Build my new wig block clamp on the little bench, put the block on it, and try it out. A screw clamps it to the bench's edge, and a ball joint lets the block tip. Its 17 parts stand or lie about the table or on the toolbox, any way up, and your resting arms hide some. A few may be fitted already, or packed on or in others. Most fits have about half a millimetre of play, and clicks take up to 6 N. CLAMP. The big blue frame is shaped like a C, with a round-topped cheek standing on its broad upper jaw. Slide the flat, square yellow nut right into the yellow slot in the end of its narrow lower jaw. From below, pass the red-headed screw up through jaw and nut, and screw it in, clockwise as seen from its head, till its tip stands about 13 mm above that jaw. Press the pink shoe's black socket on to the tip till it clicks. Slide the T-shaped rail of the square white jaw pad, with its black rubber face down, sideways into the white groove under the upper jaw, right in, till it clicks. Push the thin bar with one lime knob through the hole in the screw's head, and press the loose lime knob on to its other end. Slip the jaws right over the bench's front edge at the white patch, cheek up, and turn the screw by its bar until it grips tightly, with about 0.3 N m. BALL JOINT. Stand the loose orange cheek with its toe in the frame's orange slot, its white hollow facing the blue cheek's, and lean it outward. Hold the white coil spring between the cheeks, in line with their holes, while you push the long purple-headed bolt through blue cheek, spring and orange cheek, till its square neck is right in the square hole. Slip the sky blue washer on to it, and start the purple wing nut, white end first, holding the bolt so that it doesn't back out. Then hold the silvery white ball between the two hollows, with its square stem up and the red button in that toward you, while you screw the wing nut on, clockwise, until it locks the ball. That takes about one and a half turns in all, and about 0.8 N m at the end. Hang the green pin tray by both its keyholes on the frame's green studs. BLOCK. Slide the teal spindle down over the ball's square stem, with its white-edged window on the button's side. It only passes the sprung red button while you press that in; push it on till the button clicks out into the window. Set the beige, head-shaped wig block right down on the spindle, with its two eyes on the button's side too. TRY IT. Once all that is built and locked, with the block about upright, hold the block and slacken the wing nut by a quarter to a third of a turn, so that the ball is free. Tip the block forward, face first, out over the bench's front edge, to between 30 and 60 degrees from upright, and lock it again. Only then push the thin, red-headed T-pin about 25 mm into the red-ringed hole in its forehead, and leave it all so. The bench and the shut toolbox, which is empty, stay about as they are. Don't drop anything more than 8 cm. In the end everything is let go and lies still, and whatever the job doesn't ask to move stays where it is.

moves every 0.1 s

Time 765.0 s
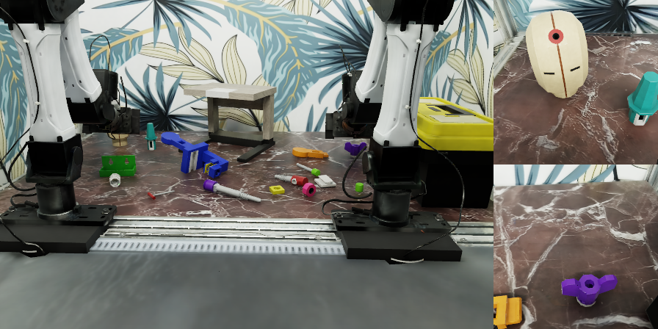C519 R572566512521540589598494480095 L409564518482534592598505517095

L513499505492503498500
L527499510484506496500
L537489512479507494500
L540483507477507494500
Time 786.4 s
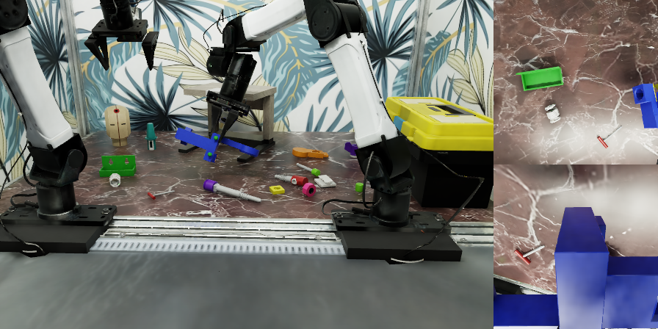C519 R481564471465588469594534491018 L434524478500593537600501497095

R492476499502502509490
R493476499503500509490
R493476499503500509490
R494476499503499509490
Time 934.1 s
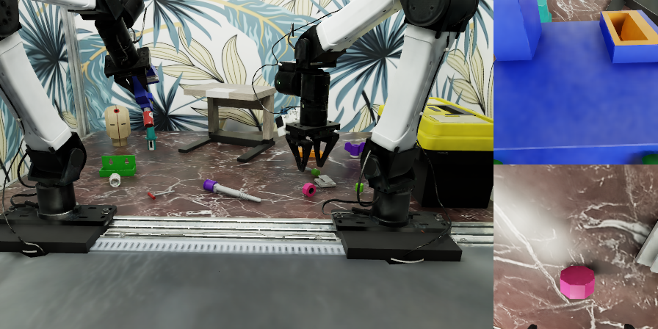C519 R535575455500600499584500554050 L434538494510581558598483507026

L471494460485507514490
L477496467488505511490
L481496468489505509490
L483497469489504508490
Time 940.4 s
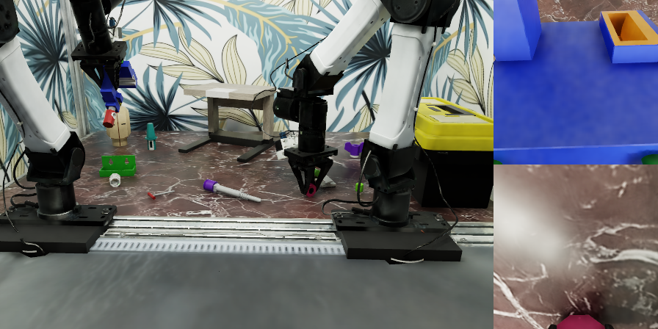C519 R535589455501600499585500553028 L422535478500591542600501497026

R491468494493500505490
R479459501495500511490
R477464503496500512490
R474467505496499514490
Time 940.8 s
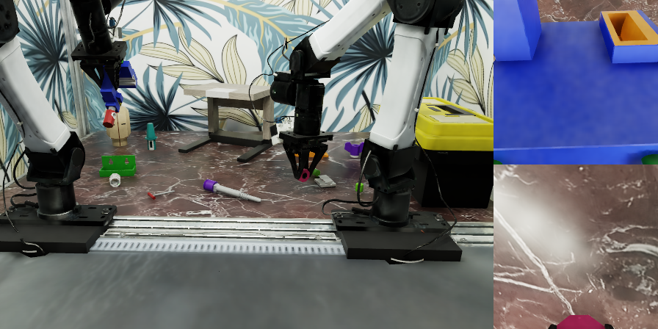C519 R531580455496600495584506553028 L422535478500591542600501497026

R472469506495498515490
R469468510496498516490
R465467512495497518490
R464468510494497519490
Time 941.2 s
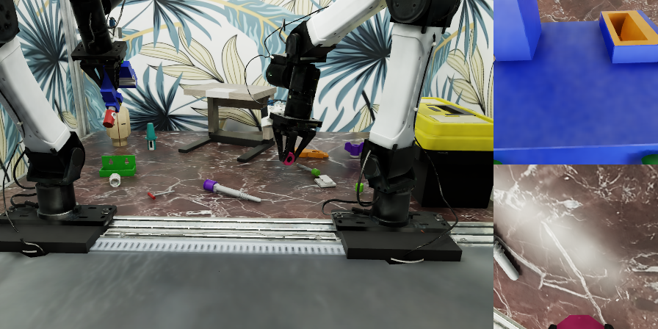C519 R521571459480598493582521553028 L422535478500591542600501497026

R466468508493496519490
R465465507493496520490
R465463507493495520490
R466463506494495520490
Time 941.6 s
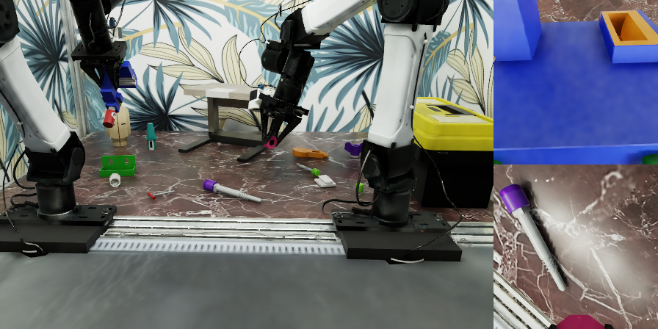C519 R511562463465593487576536553028 L422535478500591542600501497026

R467461506494495520490
R468459506494495521490
R470459506494495521490
R470457506495495521490
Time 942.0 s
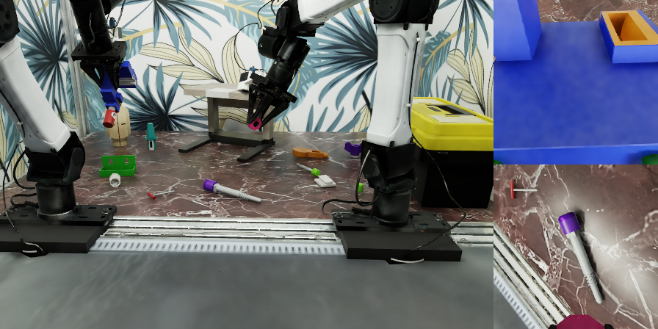C519 R502552466450585482568551553028 L422535478500591542600501497026

R471455505495494522490
R472456505495494521490
R474454505495494522490
R475452505495494523490
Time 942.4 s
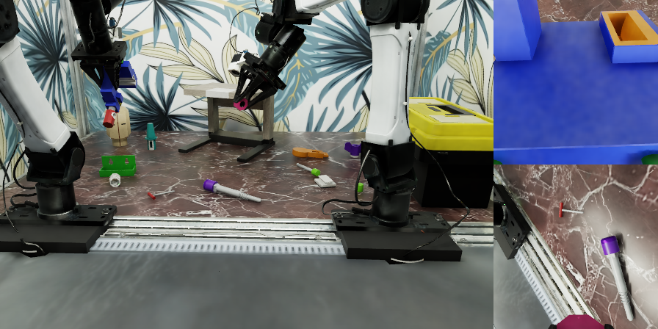C519 R494541469437575477556563553028 L422535478500591542600501497026

R477453503496494522490
R478450503496493523490
R479449503496493523490
R481452503497494522490
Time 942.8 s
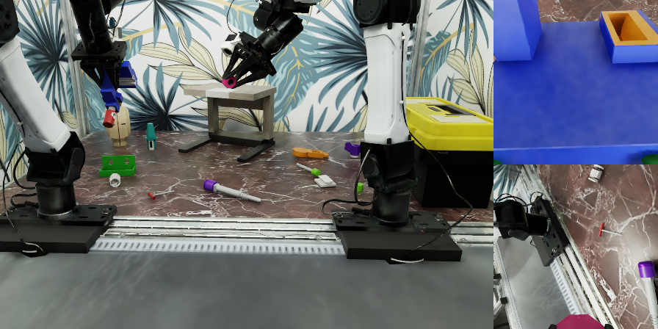C519 R489530471428564473544572553028 L422535478500591542600501497026

R483450502497493523490
R485447501497493524490
R487449502497493522490
R489448502498493523490
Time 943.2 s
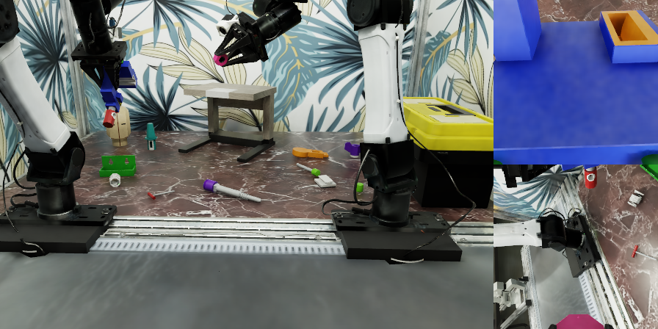C519 R483517473418548469527581553028 L422535478500591542600501497026

R489446501498493524490
R491452501498493521490
R495466500499495516490 L509507510503498493490
R498479500500496510490 L519513520505496486490
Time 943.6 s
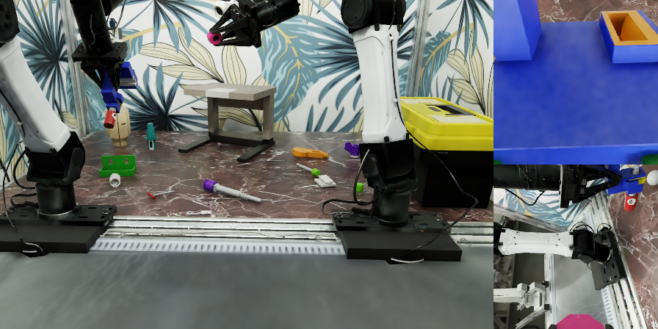C519 R480507474413536465513584553028 L423536479501591542600499498026

R500488499500498507490 L520512521506497485490
R500489500500498506490 L525513525507496480490
R500489500501498506490 L529513528509494477490
R500489500501498506490 L525510524508495480490
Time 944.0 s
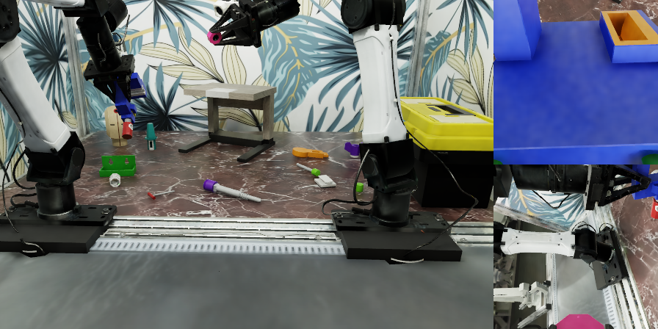C519 R480507474413535465513584553028 L427543484510589545599487503026

R500489500501498506490 L527510524507495478490
R500490500501499505490 L530509525509495475490
R500493500501499504490 L532512525509495472490
R500495500 L533514523508495470490
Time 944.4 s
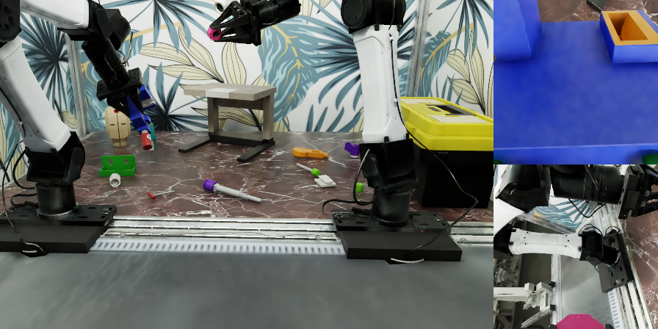C519 R480504474412531463508585552028 L434553488524584548594467510026

R500497501 L533508521508496468490
R500498501 L534504520509497467490
L534501516509499467490
L534499512509500467490
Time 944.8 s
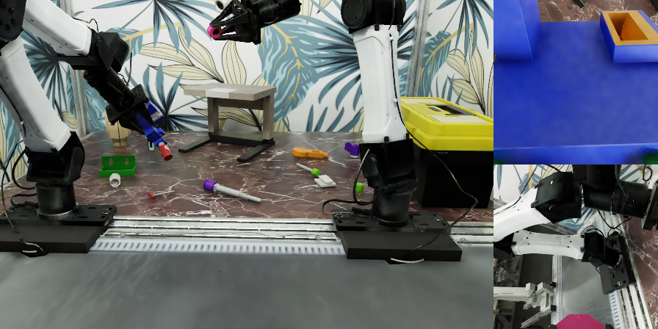C519 R480503474412530463507585553028 L441562490541575551581444517026

L533496506508502467490
L532493502508503466490
L530490496508505466490
L530488491508506466490
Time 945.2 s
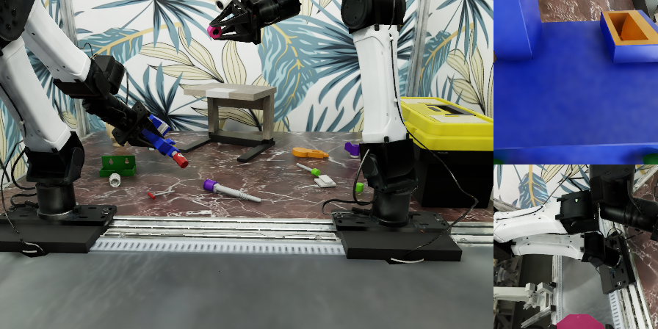C519 R480503474412530463507584553028 L447569487557563553563425520026

L529483485508509467490
L528477482509510468490
L528462486513513471490
L529449490517515474490
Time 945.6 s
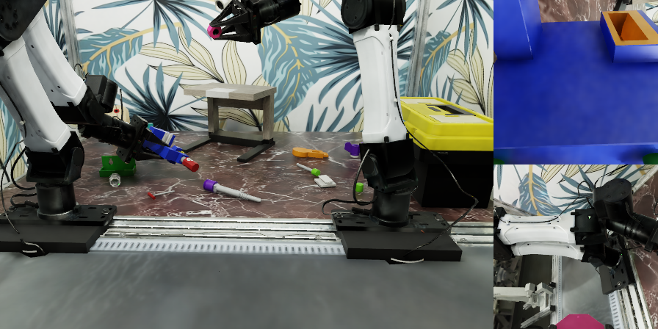C519 R480503474412530463507584553028 L452572480570550551545414522026

L529434496522516478490
L529427497525517481490
L524437496522516485490
L523438493522516487490
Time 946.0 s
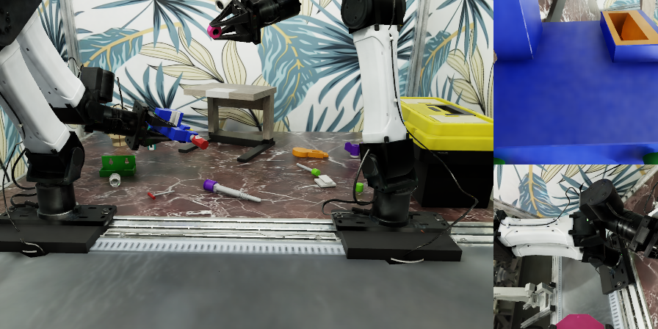C519 R480503474412530463507584553028 L458559480582530550531405505026

L523436492522516488490
L521436493523515489490
L521429491525516488490
L519427489526516488490
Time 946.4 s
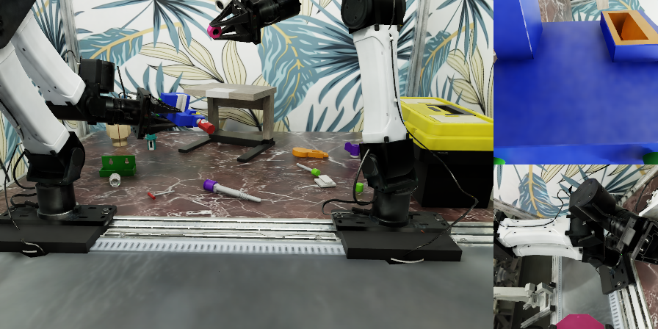C519 R480503474412530463507584553028 L462549479588518545523403493026

L518432487525515489490
L517430483526516490490
L516430480527516490490
L513436481524514491490
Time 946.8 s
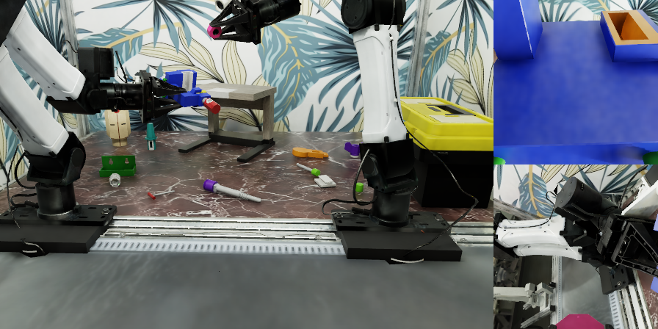C519 R480503474412530463507584553028 L467536476593506537515404478026

L511438478525514491490
L509442477524514492490
L508448478522512493490
L507449479521511493490
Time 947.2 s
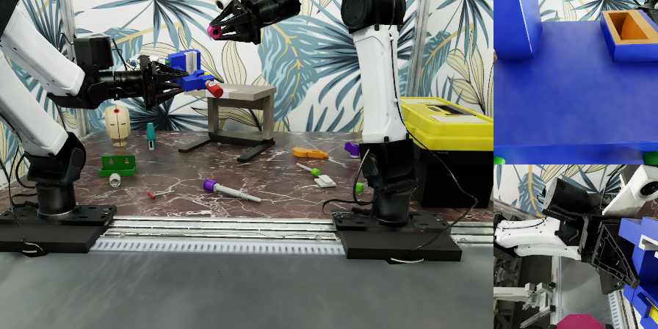C519 R480503474412530464507584553028 L469527472596497529507406466026

L506453480520510494490
L504456482518509494490
L503462485516507495490
L502464486516506495490
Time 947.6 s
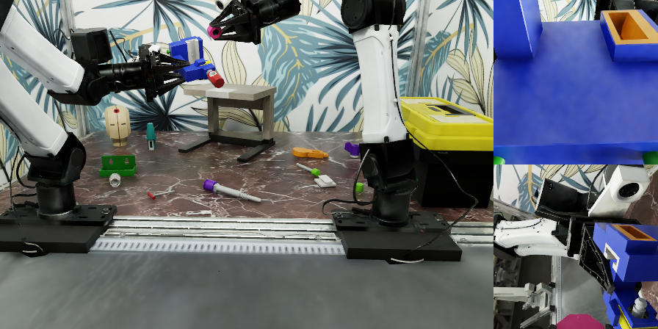C519 R480504474412531464507584553028 L470522469597492523502408460026

L502466486515505495490
L502466486515505495490
L502465486515505496490
L501465487515505496490
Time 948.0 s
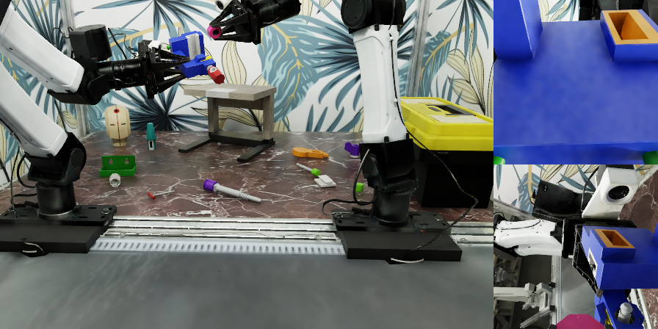C519 R480504474412531464507584553028 L471519467597490520499410457026

L501466487515505496490
L501471489513504496490
L501474490512503497490
L500475492512503497490
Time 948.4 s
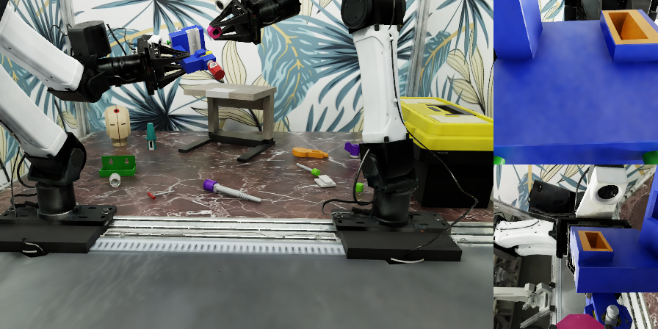C519 R480504474412531464507584553028 L471517466598488518498411455026

L500476492511502497490
L500476493511502497490
L500476493511502497490
L500479494510502497490
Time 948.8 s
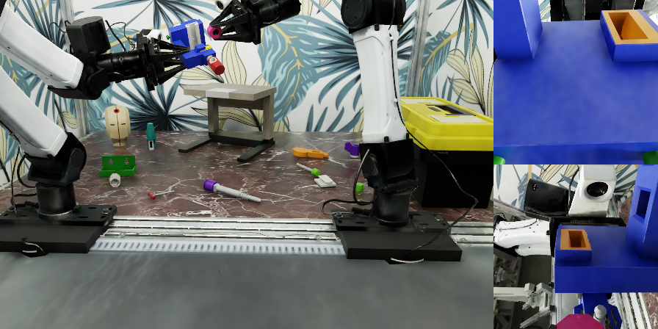C519 R480504474412531464507584553028 L471513465598486516496413451026

L500486495508501498490
L500495497504501499490
hold
L500502501
